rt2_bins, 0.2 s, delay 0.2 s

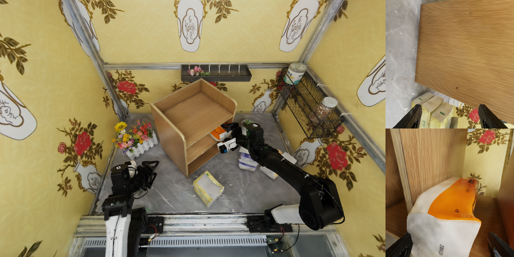R 390 -112 227, 71 60 -37, 27 26 93, 88. L 199 234 205, 73 -49 -47, 40 -25 88, 68. Camera -128 58 902, 63 0 -77, -1 -100 -1

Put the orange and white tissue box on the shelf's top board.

0 123 123 111 122 135 128 0 128 128 128 128 128 128 59
